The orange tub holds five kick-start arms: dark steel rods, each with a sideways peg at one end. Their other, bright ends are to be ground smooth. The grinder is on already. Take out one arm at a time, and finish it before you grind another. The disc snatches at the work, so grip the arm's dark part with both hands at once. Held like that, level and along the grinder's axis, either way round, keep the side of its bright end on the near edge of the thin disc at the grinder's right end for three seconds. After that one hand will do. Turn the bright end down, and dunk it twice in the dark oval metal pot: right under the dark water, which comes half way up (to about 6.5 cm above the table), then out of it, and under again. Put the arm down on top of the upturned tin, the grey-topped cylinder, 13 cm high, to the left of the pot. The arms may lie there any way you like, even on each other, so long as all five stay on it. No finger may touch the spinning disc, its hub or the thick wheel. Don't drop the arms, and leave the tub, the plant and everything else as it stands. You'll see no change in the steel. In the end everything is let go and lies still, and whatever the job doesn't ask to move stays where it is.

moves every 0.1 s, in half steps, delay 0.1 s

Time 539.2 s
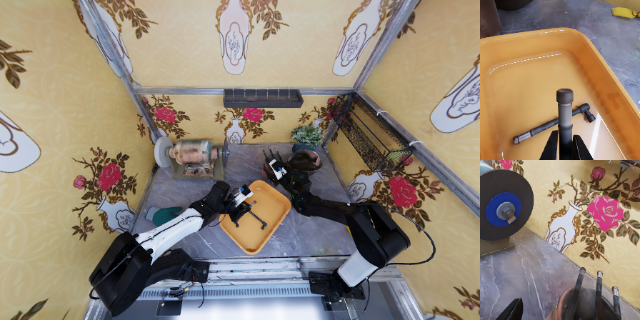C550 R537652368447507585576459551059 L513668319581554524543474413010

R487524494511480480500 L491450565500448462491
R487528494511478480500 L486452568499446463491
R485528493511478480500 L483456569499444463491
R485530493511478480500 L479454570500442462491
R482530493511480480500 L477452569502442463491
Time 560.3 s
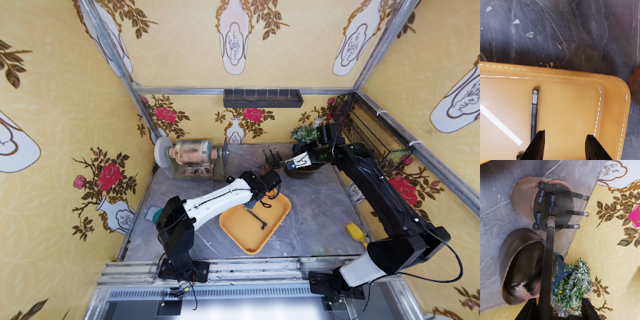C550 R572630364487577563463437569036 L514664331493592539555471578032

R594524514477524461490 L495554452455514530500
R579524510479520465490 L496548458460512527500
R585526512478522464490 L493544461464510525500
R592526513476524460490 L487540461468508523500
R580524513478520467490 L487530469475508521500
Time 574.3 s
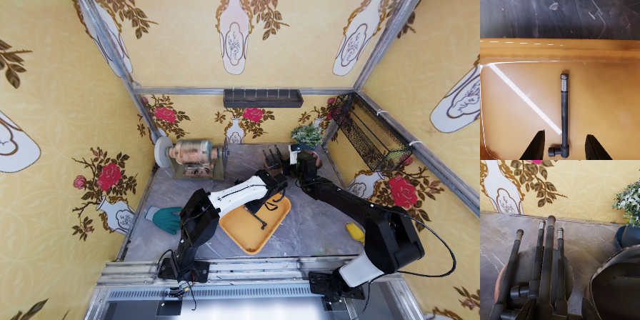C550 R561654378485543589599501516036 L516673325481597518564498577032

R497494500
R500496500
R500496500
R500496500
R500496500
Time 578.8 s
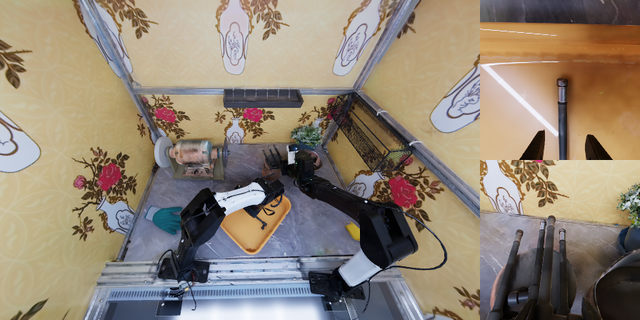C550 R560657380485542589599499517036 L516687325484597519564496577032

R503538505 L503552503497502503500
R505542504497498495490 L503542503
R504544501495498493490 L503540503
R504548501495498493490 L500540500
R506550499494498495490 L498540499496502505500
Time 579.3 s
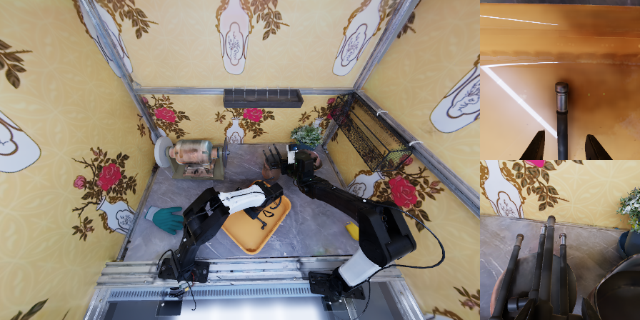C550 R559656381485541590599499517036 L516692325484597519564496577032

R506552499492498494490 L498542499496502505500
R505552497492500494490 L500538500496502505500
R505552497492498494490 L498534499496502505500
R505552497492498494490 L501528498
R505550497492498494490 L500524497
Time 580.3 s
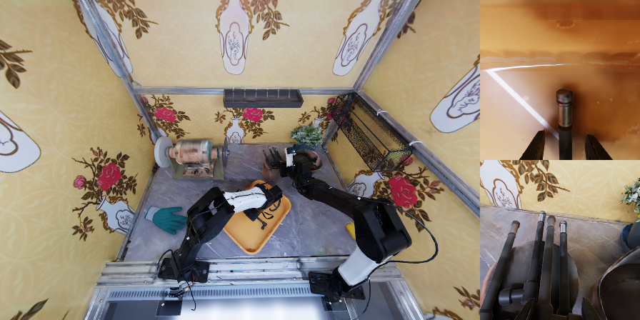C550 R560664380486545588598497517036 L516697325481597517565499576032

R502494501
R502496501
hold
hold
hold
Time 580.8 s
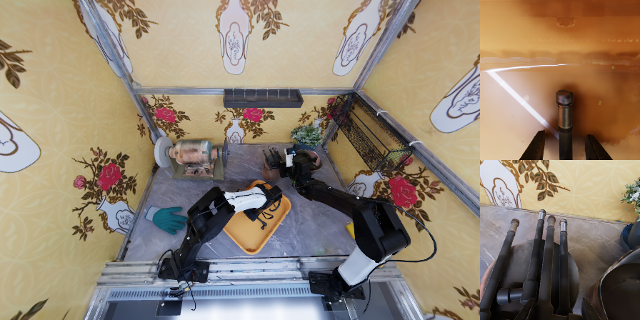C550 R560663381485543589598497518036 L516697325481597517565499576032

hold
hold
hold
hold
hold
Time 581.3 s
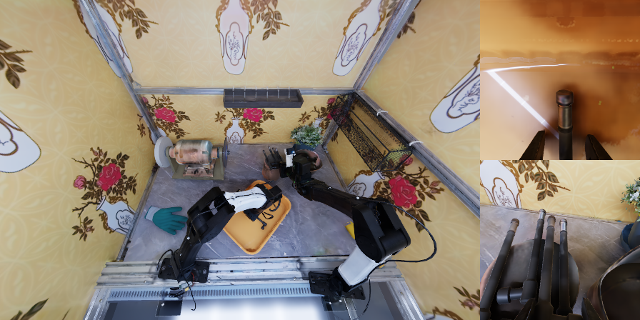C550 R560663380485543589598497518036 L516697325481597517565499576032

hold
hold
hold
hold
hold
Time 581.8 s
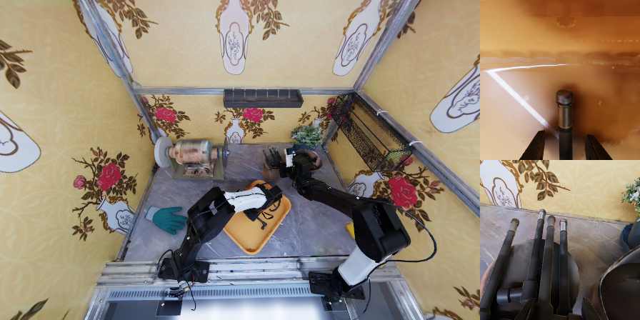C550 R560663380485543589598497518036 L516697325481597517565499576032

hold
hold
hold
hold
hold
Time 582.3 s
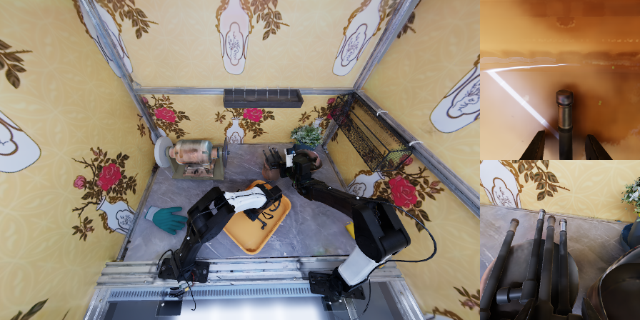C550 R560663380486543589598497517036 L516697325481597517565499576032

hold
hold
hold
hold
hold
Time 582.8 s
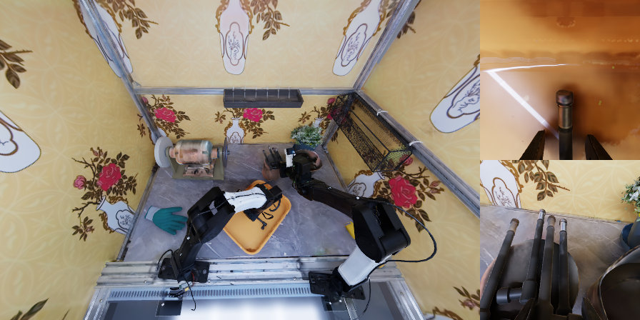C550 R560663380486543589598497517036 L516697325481597517565499576032

hold
hold
hold
hold
hold
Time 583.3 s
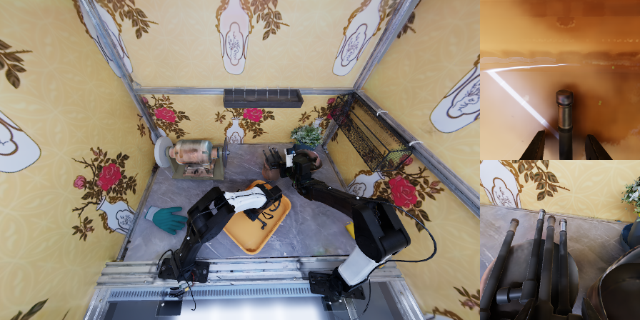C550 R560663380486543589598497517036 L516697325481597517565499576032

hold
hold
hold
hold
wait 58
R500498500500500500514 L502500501500500500468
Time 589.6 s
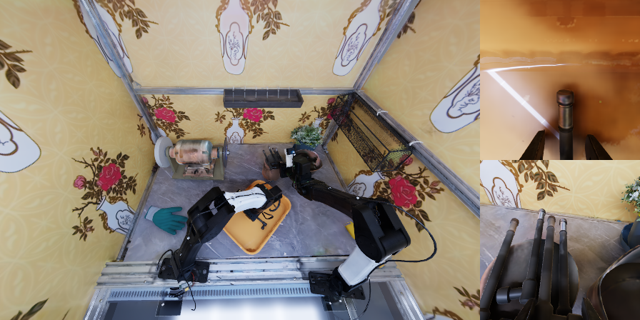C550 R560663380486544589598497517036 L516697325481597517565499576032

R500498500500500500509 L502500501500500500468
R500498500500500500508 L502500501500500500488
R500504500 L502500501500500500491
R501510498 L502500501500500500491
R501512498 L500500500500500500491
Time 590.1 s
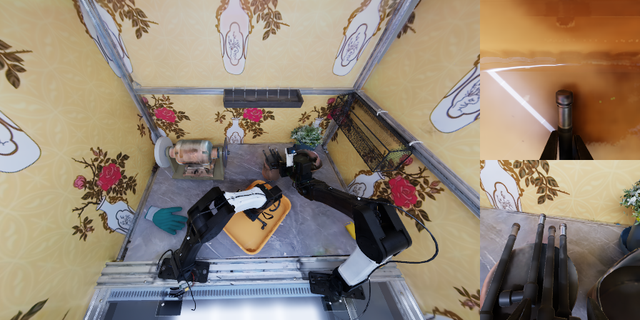C550 R560662381485542590598497517045 L516697325481597517565499576010

R501512498
R501510496493498497500 L489486494498500506491
R501508493490498497500 L479472485494500511491
R496474492498494496500 L480440489495500509491
R489434494511490496500 L491410498
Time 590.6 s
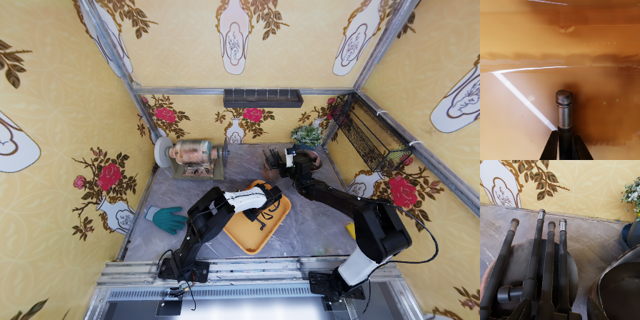C550 R560664380486545588598497517045 L514696323477596514565504576010

R479420488522482492500 L509392515509498495491
R470426483529474487500 L517386524516496487491
R473454486523476488500 L509414520516496490491
R465486479522470482507 L497432526520492491491
R456502475523464478507 L488442534528488491491
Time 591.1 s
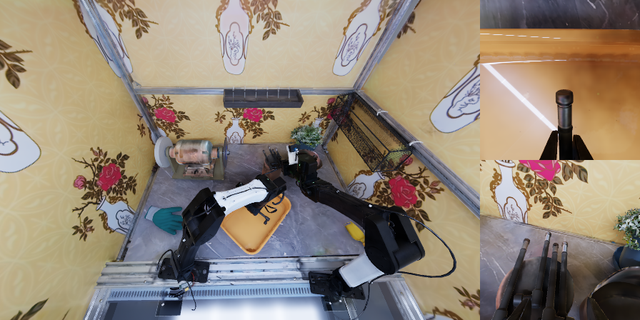C550 R559651378480533592596489525048 L517680326483597519564496576010

R448502468527458476507 L482442545536482488491
R444490470531456474500 L476442552541480484491
R444480470536454475506 L472446557544478484491
R443478469539454475500 L475450562544476484491
R442482466539452475500 L480450566546476481491
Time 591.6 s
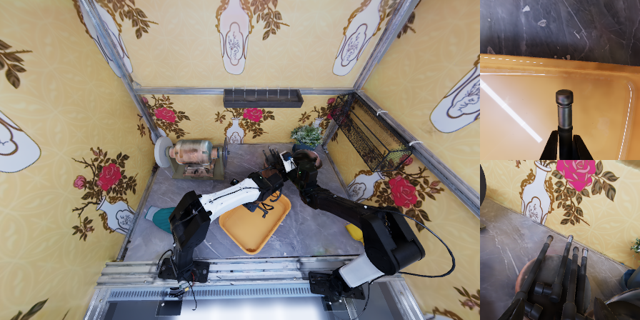C550 R552654373464525590585470543058 L513671331487593534557479580010

R442484466537452473500 L483450569548476479491
R442488466537452473500 L480450569548476479491
R444496465535454472500 L480448572550476479491
R445508466533454472500 L476452574552476478491
R446520469533454472500 L475454572552476478491
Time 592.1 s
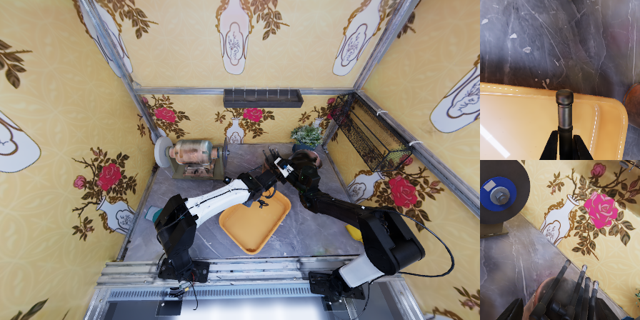C550 R544649368445512582567448553059 L508666339490586551545459579010

R445536476530454473500 L475452575552476478491
R448548478527454470500 L478446578553476476491
R451552481527454470500 L478444578553476476491
R451544484528454471500 L475442575554474474491
R452536489531454471500 L475440575554474474491
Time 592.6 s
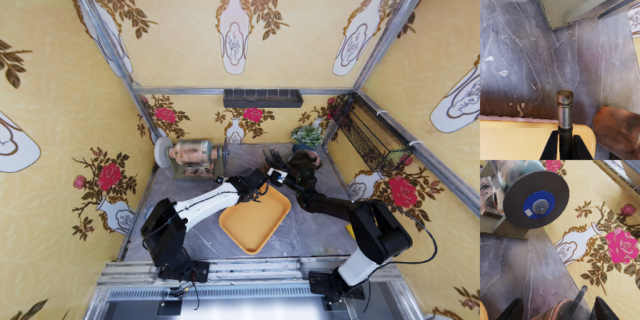C550 R535655365427510567542429557059 L501664347490574566532440573010

R455530492533456472500 L475438575555474473491
R456532490531456474500 L477438576558474473491
R458538489529456474500 L475438575558474473491
R461540494525460476500 L473448571553476476491
R467540499519466480500 L474454564548478479491
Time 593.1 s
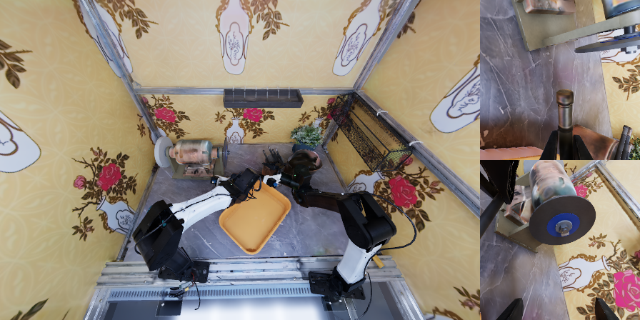C550 R527657364414509550518414547059 L496662356488560579518423562010

R476538498513474484500 L480456553542480483491
R477538497506480487500 L484456549539482483491
R480538496500486490500 L488456547538484485491
R478536498498488490500 L486462546535484485491
R480536499496490492500 L486466543534484487491
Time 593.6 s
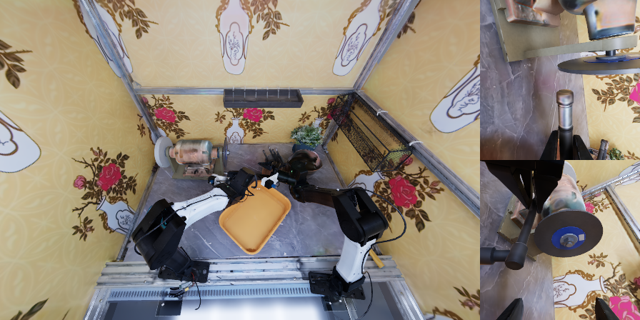C550 R524657365410509543509408539059 L493660362485550585509415552010

R480538496495490493500 L490470538530486488491
R477538494492490494500 L488480534525486492491
R475536493491490495500 L488486531522488492491
R477534494491492495500 L486488527521488494491
R481532495493492497500 L487486523518490494491
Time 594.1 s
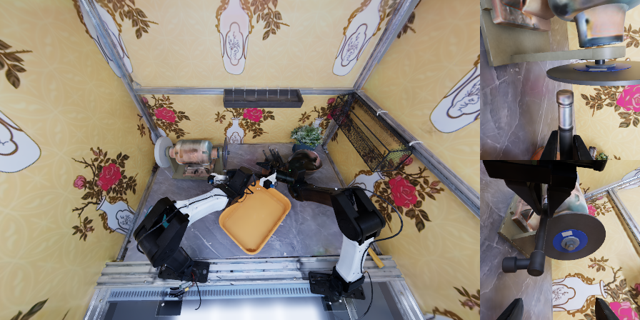C550 R521658366409510541507408538059 L491660365484545588506412546010

R487534494491494495500 L491482521518490494491
R490536497491494495500 L494478521518490494491
R490534497491494495500 L492480519515490494491
R490532497491494495500 L493480518515492494491
R491528495491494498500 L493480518515492494491
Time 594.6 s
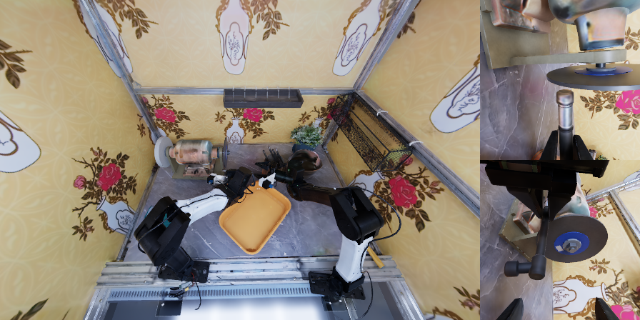C550 R520660366409512540506408539059 L491661365483544588505411545010

R492520494494496498500 L495480516515492494491
R495508496 L497484513512494494491
L501488508508498496491
L503490505505500497491
L503494503
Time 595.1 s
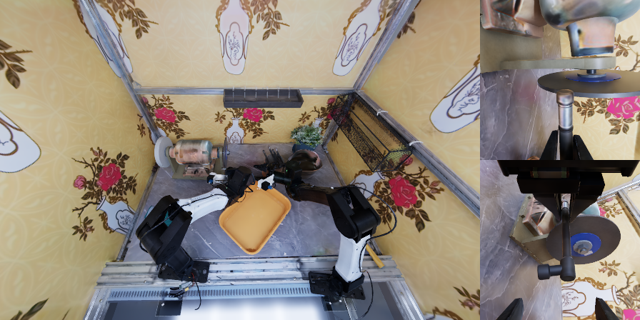C550 R519662365409514538504409542059 L490658367480539590502408540010

hold
hold
hold
hold
hold
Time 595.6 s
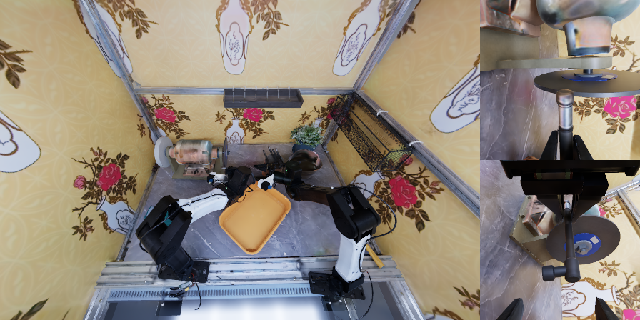C550 R519662365409514538504409542059 L490658367481538590502408539010

hold
hold
hold
hold
hold
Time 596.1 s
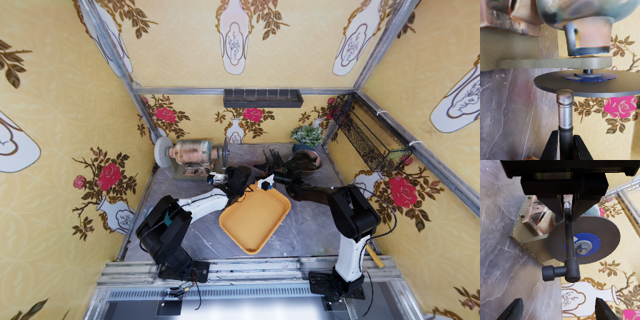C550 R519662365409514538504409542059 L490658367481538590502408539010

hold
hold
hold
hold
hold
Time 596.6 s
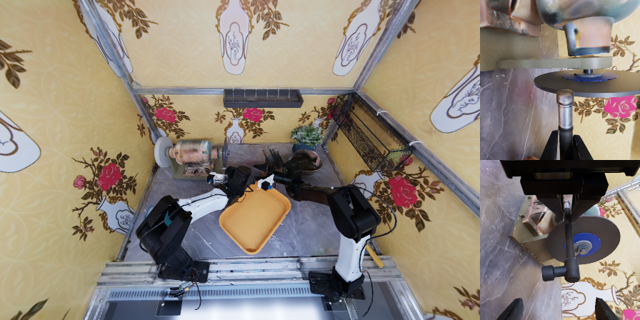C550 R519662365409514538504409542059 L490658367481538590502408539010

hold
hold
hold
hold
hold
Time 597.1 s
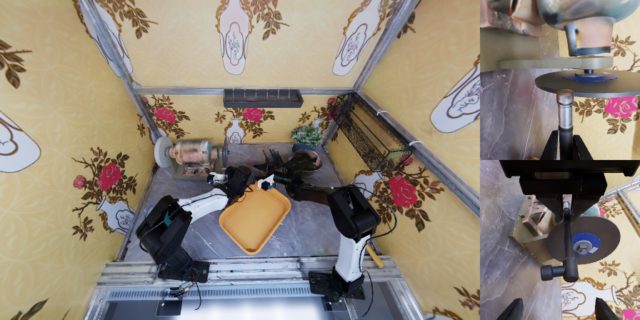C550 R519662365409514538504409542059 L490658367481539590502408540010

hold
hold
hold
hold
hold
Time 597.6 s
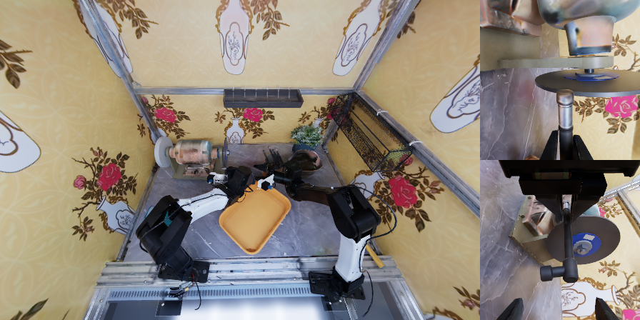C550 R519662365409514538504409542059 L490658367481539590502408540010

hold
hold
hold
hold
R483500505502502501500
